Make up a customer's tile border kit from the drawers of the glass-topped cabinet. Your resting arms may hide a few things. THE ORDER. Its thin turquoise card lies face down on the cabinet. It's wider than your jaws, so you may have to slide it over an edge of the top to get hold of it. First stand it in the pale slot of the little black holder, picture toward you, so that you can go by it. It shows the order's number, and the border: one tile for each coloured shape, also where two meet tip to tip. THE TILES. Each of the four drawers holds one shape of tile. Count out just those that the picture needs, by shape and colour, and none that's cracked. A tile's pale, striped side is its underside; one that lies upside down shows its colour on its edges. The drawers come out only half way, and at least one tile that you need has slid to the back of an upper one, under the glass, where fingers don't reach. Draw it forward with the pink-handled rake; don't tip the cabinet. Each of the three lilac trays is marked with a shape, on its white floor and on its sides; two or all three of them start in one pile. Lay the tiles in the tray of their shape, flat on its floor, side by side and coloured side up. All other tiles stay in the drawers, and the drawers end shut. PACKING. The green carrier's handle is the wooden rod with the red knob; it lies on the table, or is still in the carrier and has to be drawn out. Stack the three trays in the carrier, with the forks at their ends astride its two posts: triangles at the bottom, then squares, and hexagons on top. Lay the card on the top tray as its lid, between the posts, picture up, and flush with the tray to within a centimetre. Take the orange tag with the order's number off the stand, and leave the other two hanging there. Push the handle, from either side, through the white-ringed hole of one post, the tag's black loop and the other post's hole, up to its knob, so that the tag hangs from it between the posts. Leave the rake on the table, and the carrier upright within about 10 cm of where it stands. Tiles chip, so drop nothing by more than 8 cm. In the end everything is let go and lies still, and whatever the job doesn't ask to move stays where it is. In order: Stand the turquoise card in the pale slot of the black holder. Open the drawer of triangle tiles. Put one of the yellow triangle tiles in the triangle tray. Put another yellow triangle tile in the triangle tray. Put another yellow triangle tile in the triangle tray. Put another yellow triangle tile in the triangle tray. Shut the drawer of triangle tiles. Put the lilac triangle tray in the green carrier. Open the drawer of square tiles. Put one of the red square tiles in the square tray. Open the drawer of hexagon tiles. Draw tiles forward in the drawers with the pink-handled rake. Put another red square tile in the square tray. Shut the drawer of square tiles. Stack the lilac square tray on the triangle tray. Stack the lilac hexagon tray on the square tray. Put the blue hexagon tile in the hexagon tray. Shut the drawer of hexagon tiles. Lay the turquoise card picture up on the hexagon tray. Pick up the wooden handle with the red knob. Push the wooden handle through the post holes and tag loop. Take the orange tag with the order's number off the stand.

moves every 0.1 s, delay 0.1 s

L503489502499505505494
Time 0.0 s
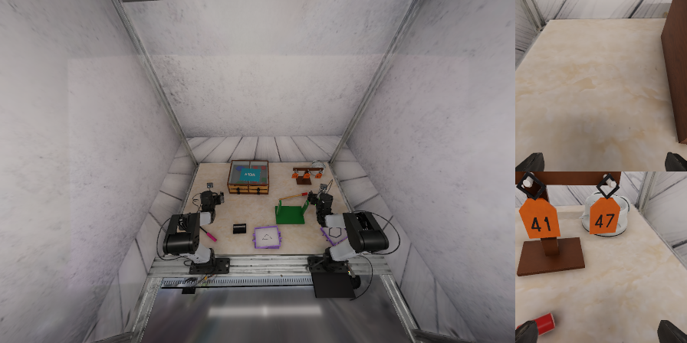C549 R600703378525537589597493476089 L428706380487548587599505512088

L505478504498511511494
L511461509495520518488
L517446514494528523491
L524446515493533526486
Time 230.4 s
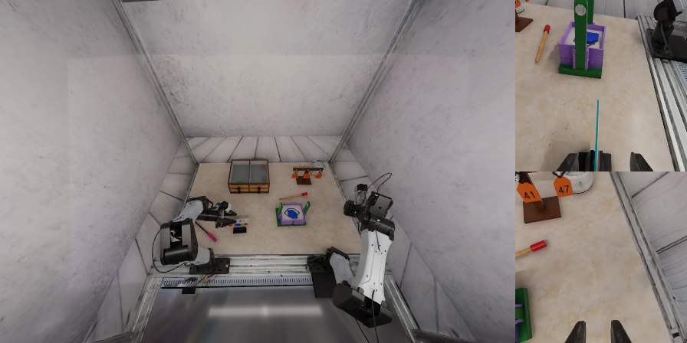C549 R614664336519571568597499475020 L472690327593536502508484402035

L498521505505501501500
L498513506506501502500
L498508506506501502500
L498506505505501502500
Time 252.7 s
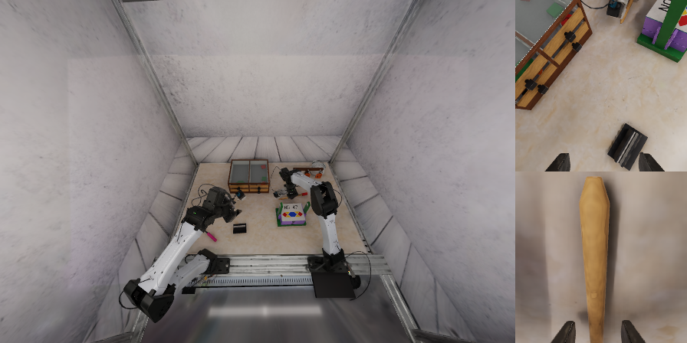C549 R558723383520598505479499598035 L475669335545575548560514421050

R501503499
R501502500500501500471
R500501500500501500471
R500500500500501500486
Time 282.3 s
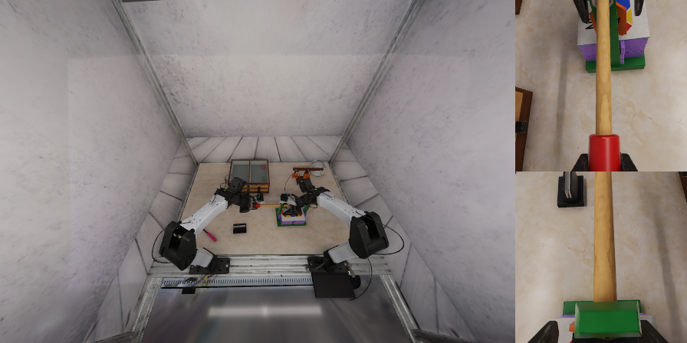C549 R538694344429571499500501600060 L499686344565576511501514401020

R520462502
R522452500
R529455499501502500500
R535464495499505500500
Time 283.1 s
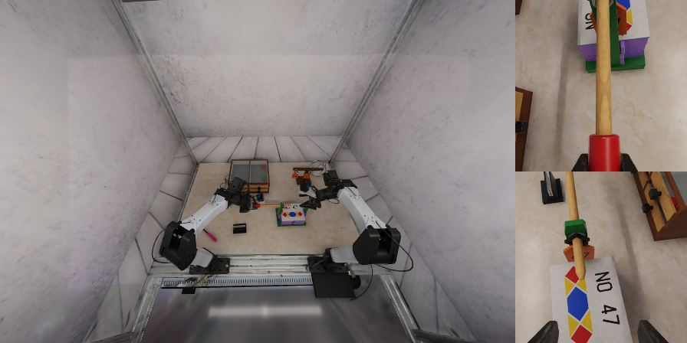C549 R564676349431570518522496597060 L499686344565576511501514401020

R551510496497516501500
R544515497498511501500
R532524497498504501500
R526530497
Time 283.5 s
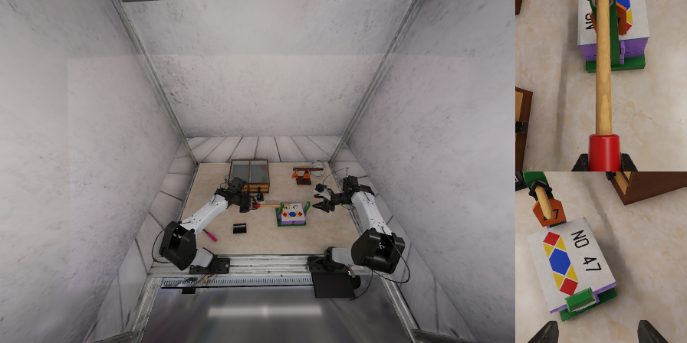C549 R581679348436571530540497592060 L499686344565576511501514401020

R512532498498498502500 L507500500
R503529500499497502500 L514500500499499499490
R495521502501498501477 L524500500
R492516504501498501477 L532500501
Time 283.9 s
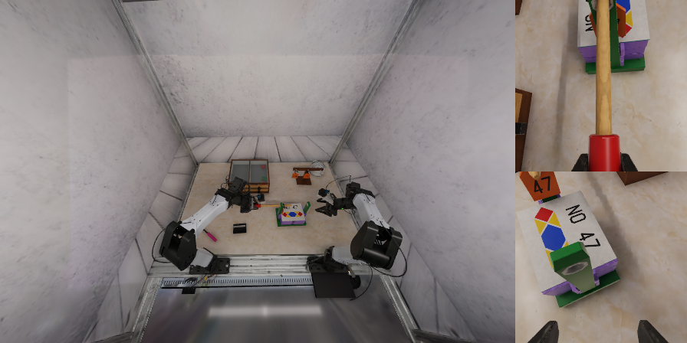C549 R584688347436571528540499592050 L501686344564576512503514401020

R490514504500499501468 L538500502
R489511503500500501480 L541500503
R489510503500501502472 L540499503500499499490
R489508503500501501482 L538499504
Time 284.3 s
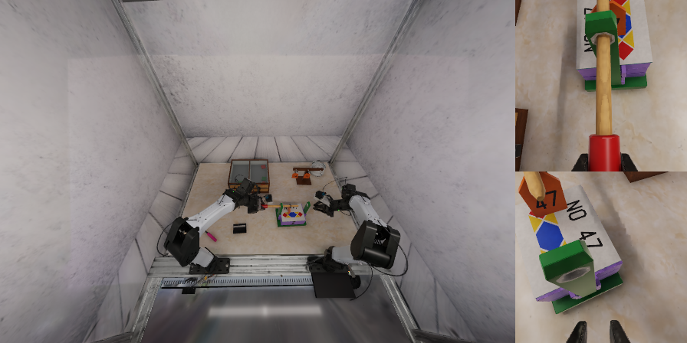C549 R581693347435571528538499593006 L512687343564576512502514401020

R488504503500501501495 L530499504
R487502503 L524499505
R490501502 L515499505
R493501502 L511499505
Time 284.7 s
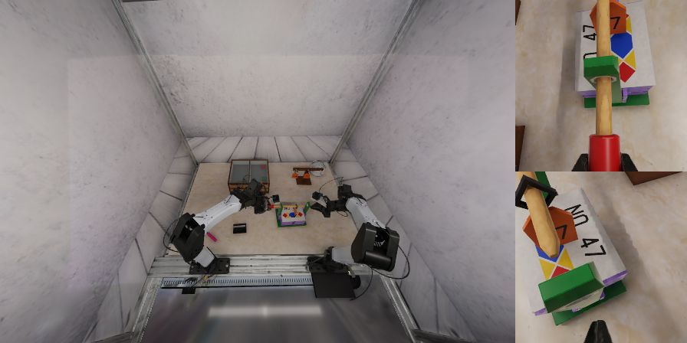C549 R577694347435570528537498593000 L518687343564576512503513401020

R496501502 L509499505
R497501501 L508499505
R498501500 L508499505
R498501500 L508499505
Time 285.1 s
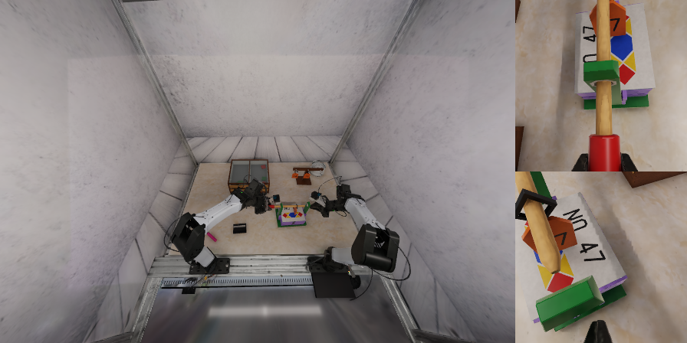C549 R576694348435570529538498592000 L519687343564576512503513401020

R498501499 L507499505
R498501499 L504499505
L501498504
L500498504
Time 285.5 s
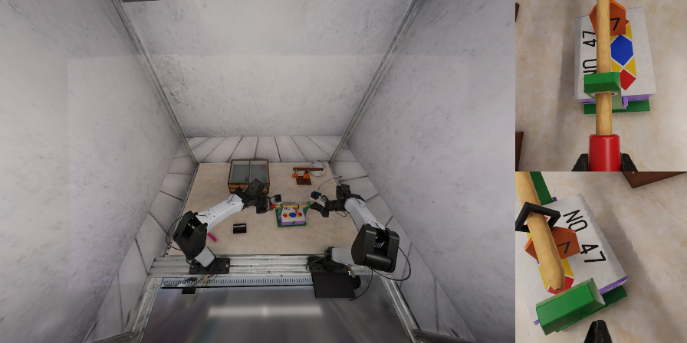C549 R576694348435570529539498592000 L521687343564576511502513401020

L500498504
L500498504
L500498504
L500498503
L500498502
L501498502
L501498502
L501499502
L500499502
hold
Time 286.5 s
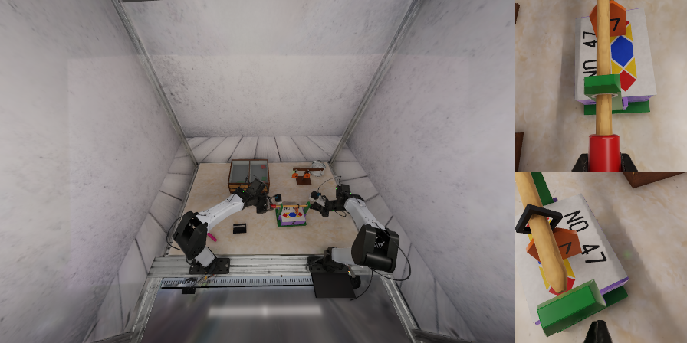C549 R576694348435570528539499592000 L521687343564576511502513401020

hold
L502500500502498499490
L503501498503496498490
L502501499503496498490
L500501498502498498490
L496500498
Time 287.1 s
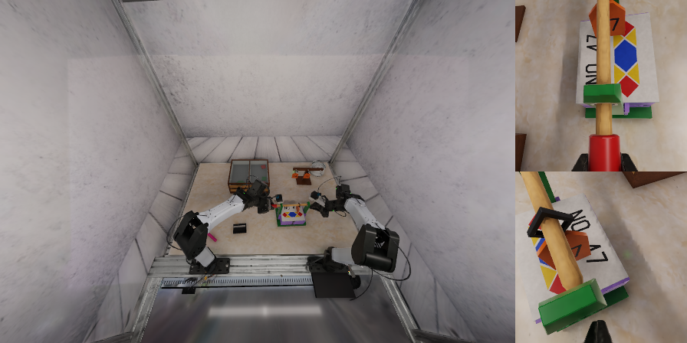C549 R576694348435570528539499592000 L523687344565574514505515401020

L495501497
L495501496
L496501496
L495500497
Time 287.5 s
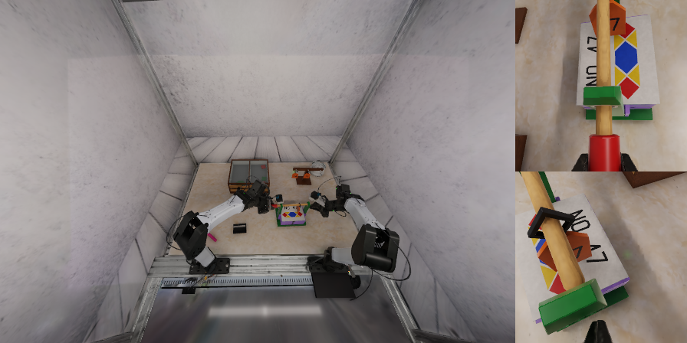C549 R576694348435570528539499592000 L522687344566574515505516401020

L496500497
L497500497
L499500497
L499501497
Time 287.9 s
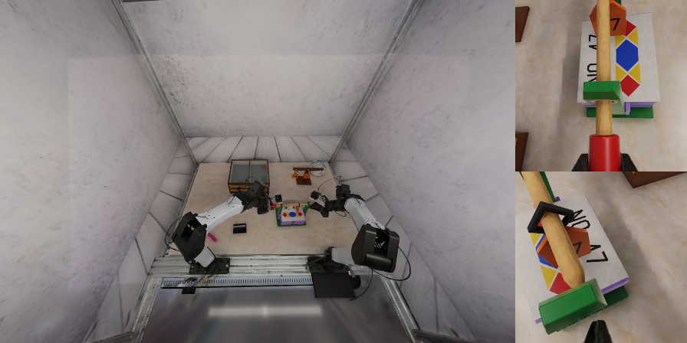C549 R576694348435570528539499592000 L522687344565574516506516402020

L499501498
L499501498
L500501498
L500501497
L500501498
L499501498
hold
L500501498
L500501498
L500501498
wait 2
L500500500499501500490
L501500501498503501490
L501500500498503501490
L502500500498503500490
L503500500
L504500500
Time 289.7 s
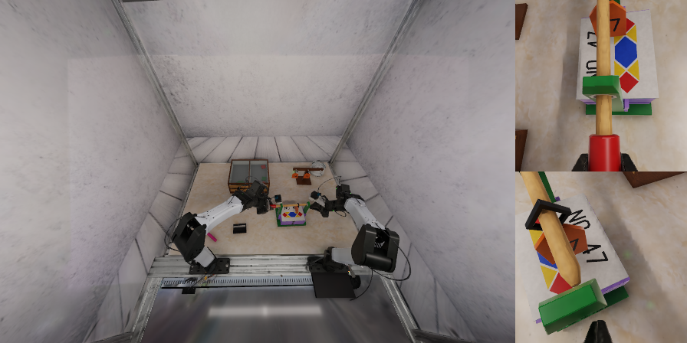C549 R576694348435570528539499592000 L521687344565575515506515401020

L504500501
L505500500
L505500500
L504500500
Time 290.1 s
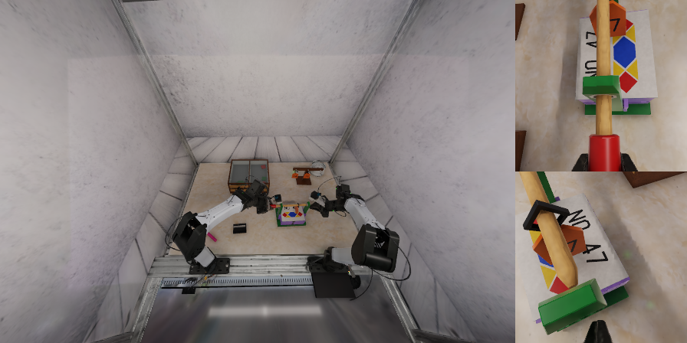C549 R576694348435570528539499592000 L521687344565575514504514401020

L502500501
hold
hold
hold
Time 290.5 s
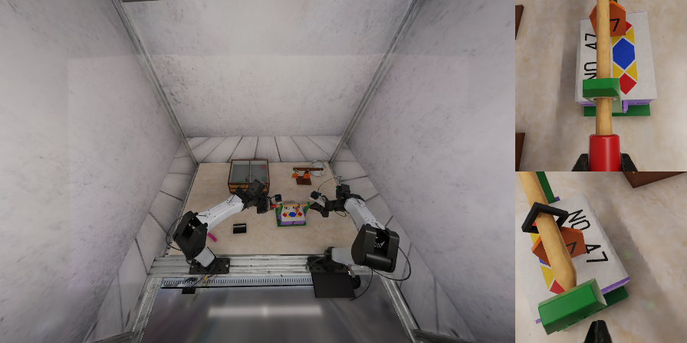C549 R576694348435570528539499592000 L521687344565575513504514401020

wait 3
L501500501
L502500501
L504500501
L506500501502499501490
L508500501
L508500501503499501490
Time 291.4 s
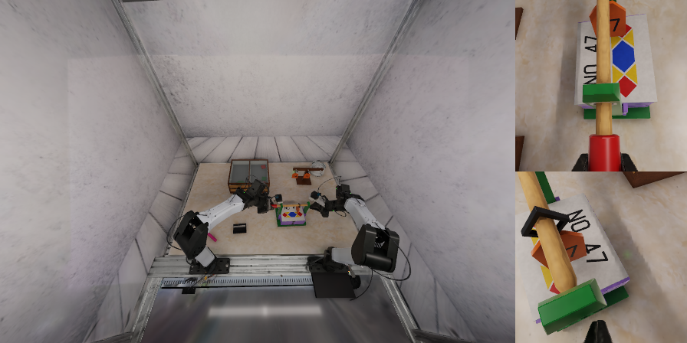C549 R576694348435570528539499592000 L523687344566574512503514401020

L510500501503498501490
L511500501503498501490
L514499501504498501490
L515500501504499501490
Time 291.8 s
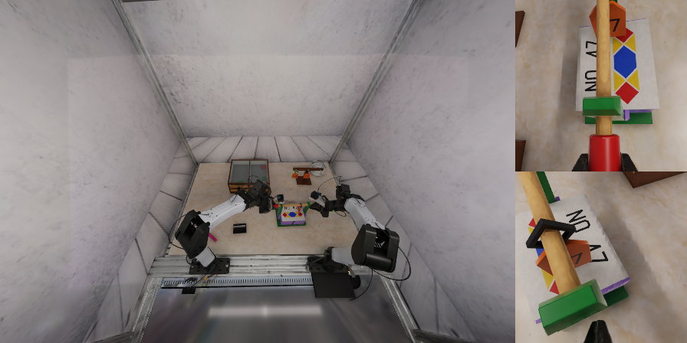C549 R576694348435570528539499592000 L526687344566574514504516401020

L515500501504499501490
L514499501504499501490
L512499500504499501490
L511499500504498501490
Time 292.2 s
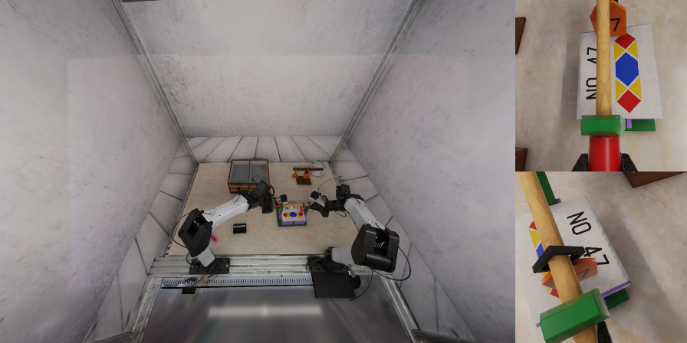C549 R576694348435570528539499592000 L529687344566574515503517402020

L508500501503498501490
L507500501503498501490
L507500501
L507500501
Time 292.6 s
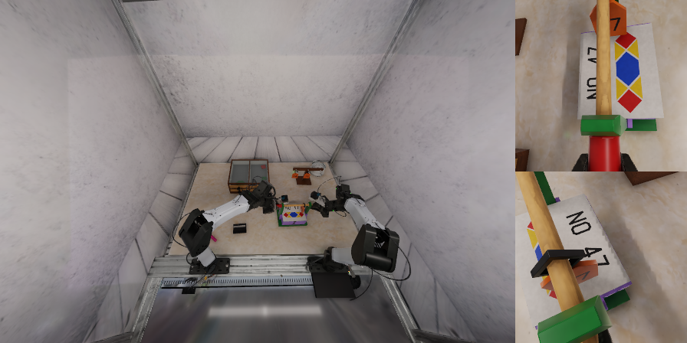C549 R576694348435571528539499592000 L529687344565574516503518402020

L507500501
L507500501
L507500501
L507500501
R505498500 L507500501502499500521
R510497500 L507500501502499500521
R521494502498503502514 L502495500502499500515
R531489506498506501507 L491491501501497501500
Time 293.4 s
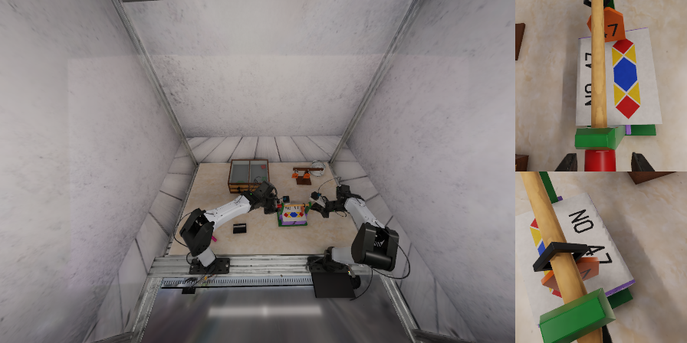C549 R578695347434571526539502592003 L532686343567573515501520402040

R544480512494516501518 L478486501500495502500
R552476514489525502512 L470479500499495502500
R550472510487532501524 L449470503494488504500
R546472504486537500516 L431466509489482506500
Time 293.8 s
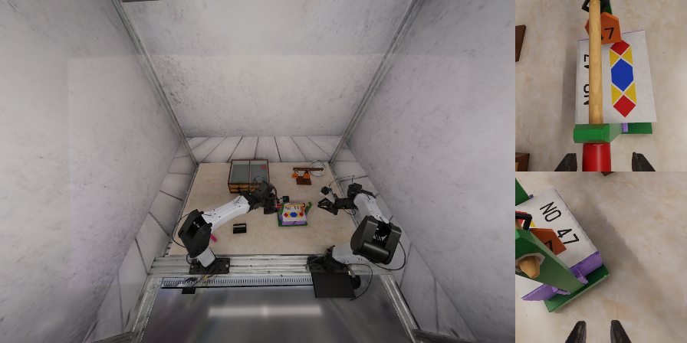C549 R593689352439571536558509581027 L528682343566574517504519402040

R537473494488540498521 L420471512484476508500
R535469490492543494514 L417480509481473510500
R532467486497545491519 L417491505478471511500
R531470484500547490512 L417497504476469511500
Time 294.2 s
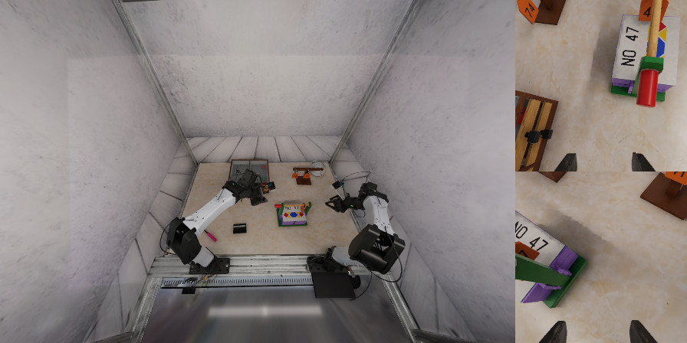C549 R601679349457575550584513552054 L506671352557578525529509405040

R532475481501548491507 L415498502478467510500
R535474481503549491500 L415497501479466509500
R536473482505549491500 L414499496481465508500
R537473481507549491500 L415497493482464507500
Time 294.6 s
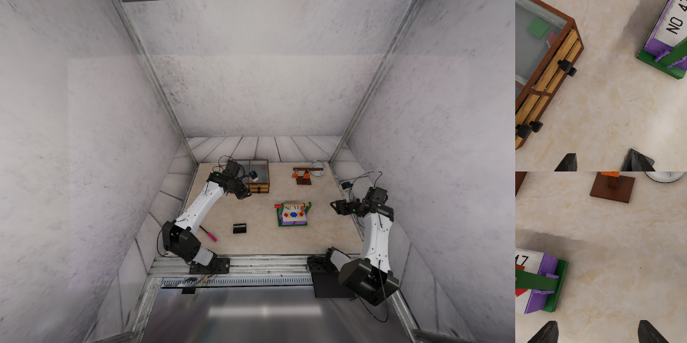C549 R606671341487576564599506513060 L482668359544585528559496419040

R533478486506540492500 L416498487485463506500
R529482490506532494500 L417496483487462505500
R525486497505523494500 L418495475491462505500
R521490501504516495500 L419495469494461504500
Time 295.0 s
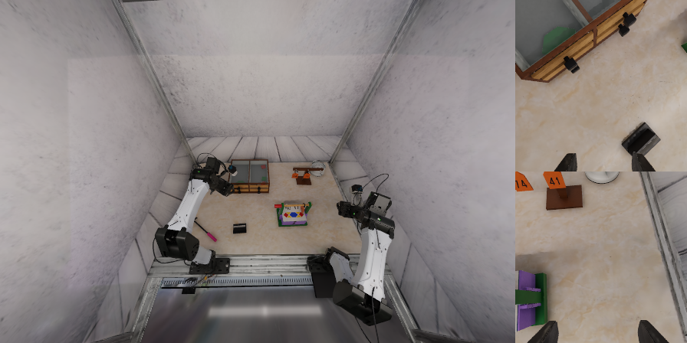C549 R610667335509574567599503483060 L457667360531589533585490448040

R517490503504510494500 L424498461500461503500
R515489503505507494500 L428503455503461503500
R514489504505506493500 L435505454509462503500
R514489504505505493500 L440503458514463504500
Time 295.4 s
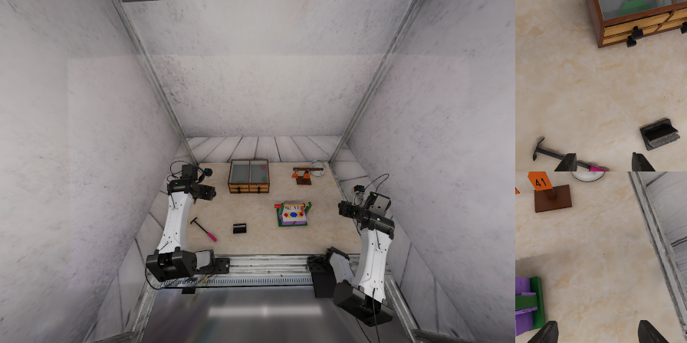C549 R611667335512574566598503478060 L434664349513587548599493485040

R512490504505504494500 L447503462517465505500
R508492503504503496500 L451502465519467506500
R504495502502502498500 L462502474515474506500
R502498501 L471503482511480505500
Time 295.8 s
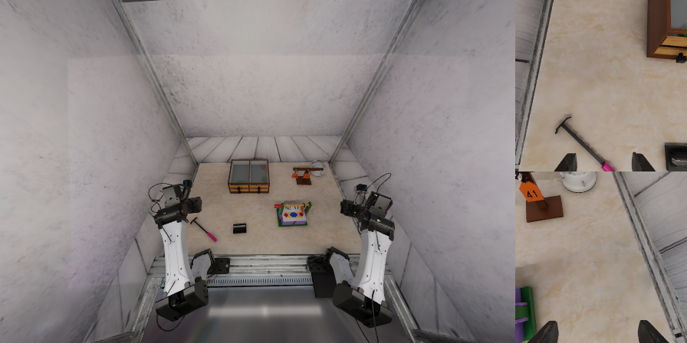C549 R614664336518570569597499475060 L420664337491575565599498517040

L481503491505488503500
L487507495501492501500
L491509495499494501500
L493510495498495501500
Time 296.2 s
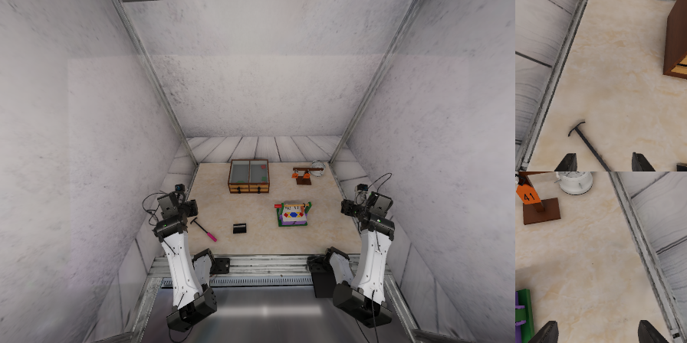C549 R614664336519570569597499474060 L417662336485570570597499523040

L494511494497495500500
L494510493497495500500
L495508494498496500500
L496505495498497501500
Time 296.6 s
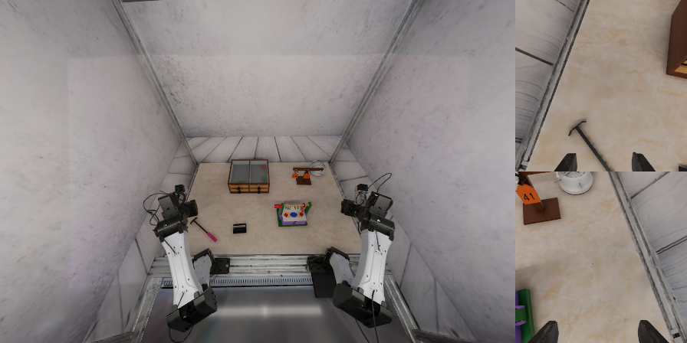C549 R614664336519570568597499474060 L416664336483571568597499526040

L498503497
hold
hold
hold
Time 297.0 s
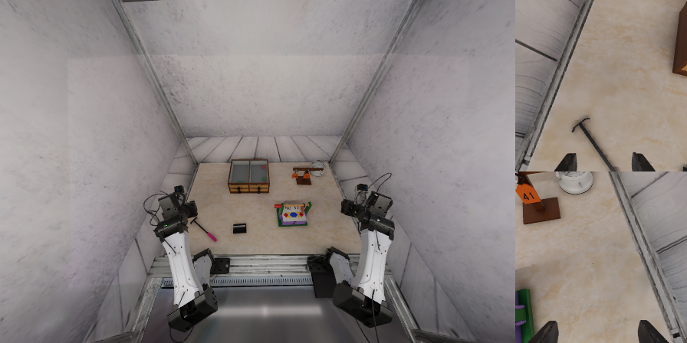C549 R614664336519571568597499474060 L415665335481571567596500527040

hold
hold
hold
hold
